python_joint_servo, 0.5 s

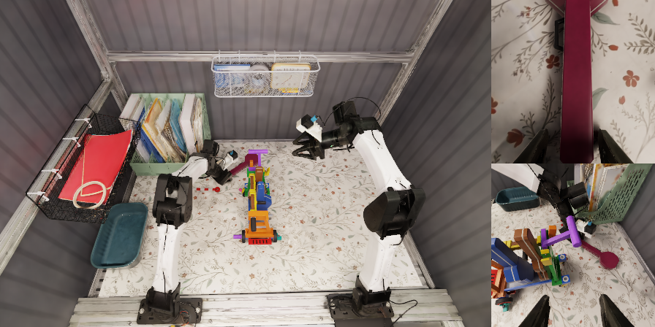R joints 5 118 124 -68 -55 -56, 446 -125 288, 17 84 -51, 98 -20 0, 46. L joints -11 136 106 -36 18 37, 525 142 15, 31 -39 -87, -78 -63 1, 46. Camera -107 67 894, 63 -1 -78, -2 -100 0
right.servo_j([0.092, 2.059, 2.167, -1.185, -0.963, -0.985])
right.gripper.move(0.046)
left.servo_j([-0.192, 2.378, 1.847, -0.625, 0.321, 0.643])
left.gripper.move(0.046)

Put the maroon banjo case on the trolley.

left.servo_j([-0.202, 2.381, 1.860, -0.617, 0.314, 0.621])
left.gripper.move(0.045)
